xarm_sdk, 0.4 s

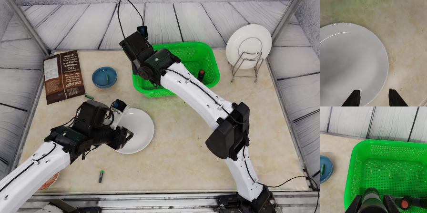R 495 5 233, 77 0 -64, 4 -100 5, 27. L 258 100 124, 32 -53 -78, -58 -76 28, 34. Camera -24 -5 800, 49 -3 -87, -8 -100 -1
right.set_servo_cartesian([494.9, 4.7, 232.6, 175.5, -50.2, 5.7])
right.set_gripper_position(267)
left.set_servo_cartesian([257.5, 100.2, 123.6, 160.1, -33.5, -26.0])
left.set_gripper_position(333)

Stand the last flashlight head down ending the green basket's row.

right.set_servo_cartesian([495.0, -7.3, 224.4, 179.3, -49.5, -4.5])
right.set_gripper_position(0)
left.set_servo_cartesian([143.9, 209.2, 71.6, 178.2, -1.7, -9.0])
left.set_gripper_position(324)
